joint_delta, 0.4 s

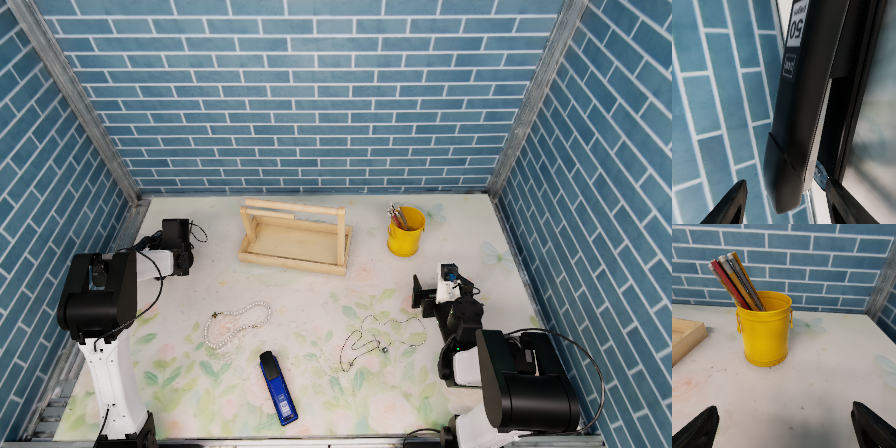R joints -4 88 11 66 -6 -5, 362 -309 109, 98 5 -19, 6 -100 6, 93. L joints 2 124 72 1 -57 46, 468 458 53, 33 84 -43, -17 -39 -90, 55. Camera -123 -66 884, 65 -1 -76, -1 -100 0

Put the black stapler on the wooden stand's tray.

L501501499518506512499
